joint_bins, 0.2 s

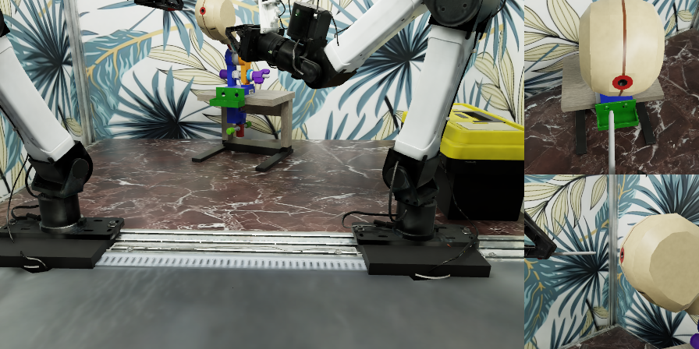R joints 49 78 40 55 -2 -1, 282 21 350, 61 74 28, 77 -64 1, 31. L joints -26 63 85 -47 2 1, 293 153 405, 78 -43 -45, -48 -87 0, 29. Camera -658 -73 354, 95 4 -32, 4 -100 0

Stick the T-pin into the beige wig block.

128 128 128 128 128 128 80 123 129 128 129 126 126 0
